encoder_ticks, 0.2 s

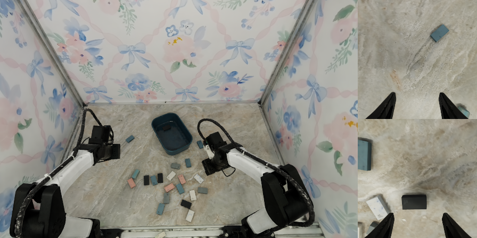R joints 23 88 51 -40 1 2, 278 -195 56, 21 7 -97, 34 -94 1, 67. L joints -6 82 51 -29 -6 -7, 346 285 103, 49 5 -87, 5 -100 -3, 56. Camera -113 -22 907, 63 -2 -78, -2 -100 0
2304,3051,2631,1595,2060,2073,67,1983,2985,2632,1716,1976,1970,56

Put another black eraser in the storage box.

2309,3067,2641,1570,2056,2074,66,2000,2952,2610,1719,2014,2001,57
